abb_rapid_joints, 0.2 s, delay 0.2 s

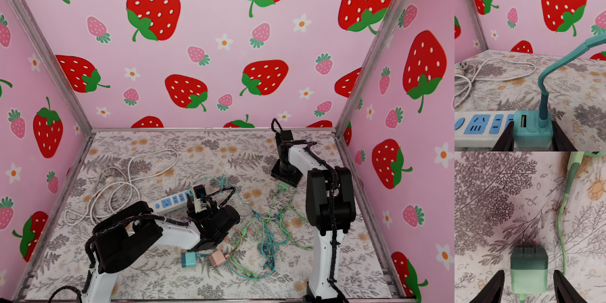R joints 6 122 93 -51 9 38, 443 -284 39, 18 -14 -97, -55 -84 1, 55. L joints -58 120 60 12 -78 -43, 351 57 85, 90 41 -15, 40 -91 -7, 39. Camera -126 -54 887, 65 0 -76, -1 -100 0
T_ROB_R: MoveAbsJ [6.2,121.9,92.6,-50.9,9.3,38.1], vmax, fine, tool0;
T_ROB_R: g_MoveTo 55.2;
T_ROB_L: MoveAbsJ [-58.2,120.1,60.1,12.1,-78.2,-43.2], vmax, fine, tool0;
T_ROB_L: g_MoveTo 39.1;

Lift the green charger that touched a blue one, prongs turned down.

T_ROB_R: MoveAbsJ [5.4,123.6,92.0,-47.5,8.8,37.4], vmax, fine, tool0;
T_ROB_R: g_MoveTo 55.9;
T_ROB_L: MoveAbsJ [-55.8,117.6,56.0,22.7,-74.7,-37.4], vmax, fine, tool0;
T_ROB_L: g_MoveTo 0.0;
